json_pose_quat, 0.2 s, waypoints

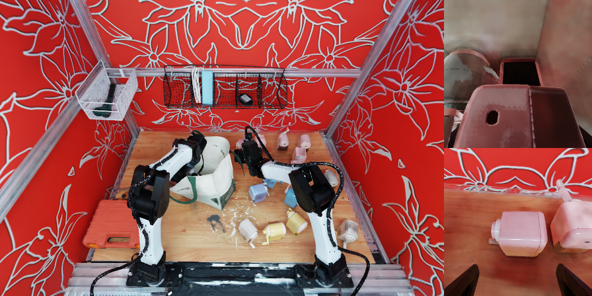R 541 -55 78, 85 9 -52, 11 -99 0, 83. L 396 264 97, 21 46 -86, -86 50 6, 91. Camera -135 67 880, 65 0 -76, 0 -100 0
{"right": {"position": [0.541, -0.055, 0.078], "rotation": [0.025, -0.870, -0.049, -0.490], "gripper": 0.083}, "left": {"position": [0.396, 0.264, 0.097], "rotation": [0.214, -0.475, 0.840, 0.154], "gripper": 0.091}}

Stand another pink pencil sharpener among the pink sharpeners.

{"right": {"rotation": [0.026, -0.871, -0.049, -0.488]}, "left": {"position": [0.399, 0.264, 0.100], "rotation": [0.219, -0.480, 0.838, 0.139], "gripper": 0.092}}
